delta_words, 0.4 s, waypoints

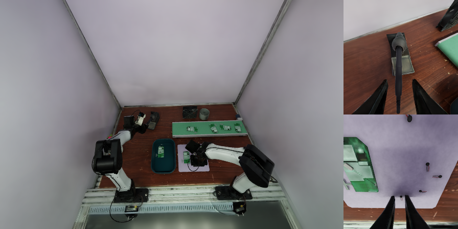R 143 876 282, -2 100 2, 100 2 1, 17. L -243 798 559, 32 64 70, 91 1 -42, 47. Camera 898, -3 77 64, 100 3 0

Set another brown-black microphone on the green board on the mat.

R right 1 down 6 near 1 tipnear 1 tipright 1 close 1 L right 0 tipaway 0 open 1
